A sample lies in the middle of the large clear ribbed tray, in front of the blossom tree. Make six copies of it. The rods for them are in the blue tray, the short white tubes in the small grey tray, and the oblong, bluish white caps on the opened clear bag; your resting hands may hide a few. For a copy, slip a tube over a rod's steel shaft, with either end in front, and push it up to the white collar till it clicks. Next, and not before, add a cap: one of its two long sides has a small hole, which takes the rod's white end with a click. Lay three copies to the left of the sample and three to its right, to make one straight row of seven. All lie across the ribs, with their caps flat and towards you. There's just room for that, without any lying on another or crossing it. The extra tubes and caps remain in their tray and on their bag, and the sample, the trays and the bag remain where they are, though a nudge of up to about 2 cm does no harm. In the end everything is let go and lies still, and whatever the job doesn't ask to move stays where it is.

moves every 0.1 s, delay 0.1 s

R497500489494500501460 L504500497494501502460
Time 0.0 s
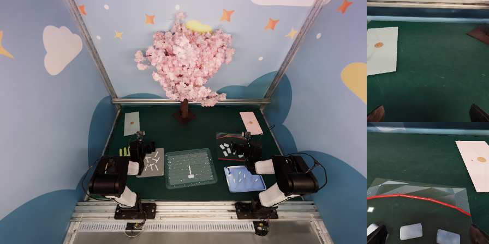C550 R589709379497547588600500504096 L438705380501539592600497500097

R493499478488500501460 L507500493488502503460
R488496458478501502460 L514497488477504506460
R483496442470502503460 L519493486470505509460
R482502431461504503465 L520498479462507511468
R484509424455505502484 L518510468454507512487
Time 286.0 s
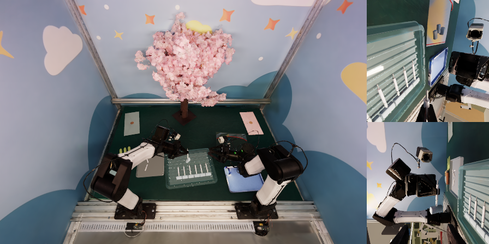C550 R533687350402499519499600498046 L502693349583556503556417507004

R506501477499494499500 L442536463495496562500
R506503477498495499500 L442534469496495559500
R506503478499495499500 L447528479499494552500
R506503478499495499500 L453523487500493546500
R505502478499495500500 L462519495501492538500
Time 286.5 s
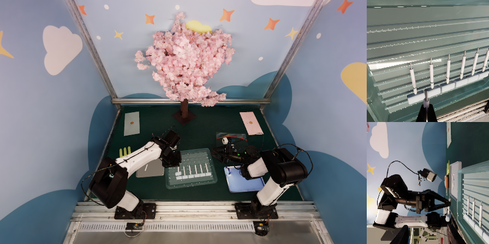C550 R537687349403499526499600498046 L489704336531595499595469508004

R505502478499495500500 L469516499502493532500
R504503478499494499500 L477513503503494521500
R503502479498494499500 L482514505503495514500
R501502479498493499500 L485511505503495509500
R499505478497492499500 L488512503502496507500
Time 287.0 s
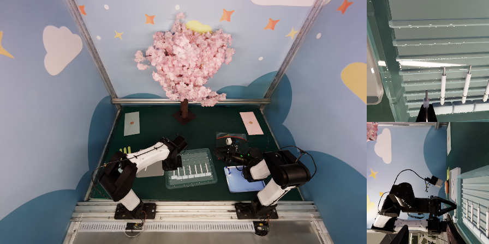C550 R540686350405499532498600500046 L484711334506600499599494511004

R497507478496491499500 L489508502501497506500
R495507478496490499500 L490505502501497506500
R495506478497490499500 L490503502501498506500
R495506478497489499500 L490503501501498506500
R494506478497489499500 L490502501501498506500
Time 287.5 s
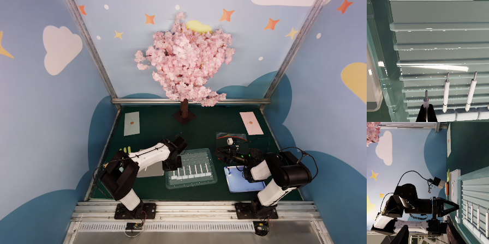C550 R542686349406499534498600500046 L483713335505600500599495512004

R495505480497490499500 L489502501501498506500
R495503483498491499500 L491502500500498505500
R496502486499492499500 L492501498500499504500
R496502490499494500500 L494501498
R497503494499496500500 L496500498
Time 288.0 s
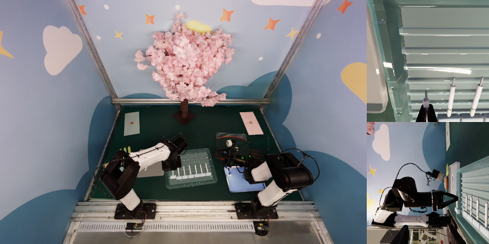C550 R541687346404500529499600498046 L482714336501600502599499514004

R498502497 L498500498
hold
hold
hold
hold
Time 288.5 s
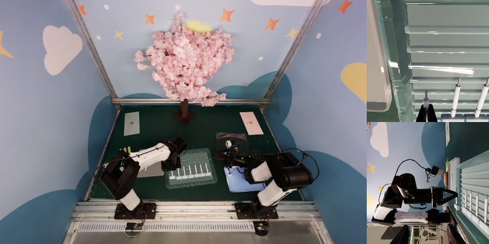C550 R540688344403500526499600497046 L481714335499600502599500514004

hold
hold
hold
hold
hold
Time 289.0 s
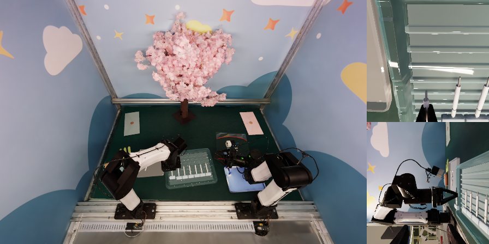C550 R540687344403500526499600497046 L481714335499600501599501514004

L503502501
L505504502
L504507502
L504510502
L504511501
L504511501
L504511502
L504509502
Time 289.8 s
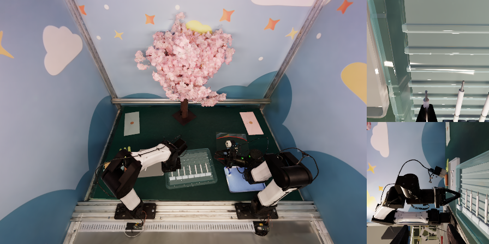C550 R540687344403500526499600497046 L481717335499600501599501514004

L504506503
L504504503
L504503503
L503503502
L503503502
